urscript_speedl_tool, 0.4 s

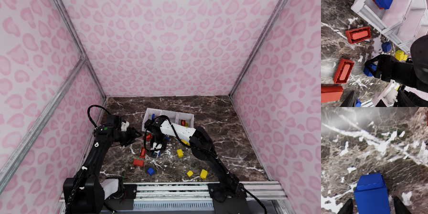R -25 867 349, -7 97 -24, -96 0 28, 54. L -150 731 366, 60 75 29, 69 -67 29, 53. Camera 889, -1 77 64, 100 1 0

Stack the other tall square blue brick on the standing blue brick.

speedl(in_tool([0.000, -0.001, 0.001, 0.00, 0.00, 0.01]), a=5) # right
rq_move(255) # right
speedl(in_tool([0.000, 0.000, 0.000, 0.00, 0.00, 0.00]), a=5) # left
rq_move(105) # left
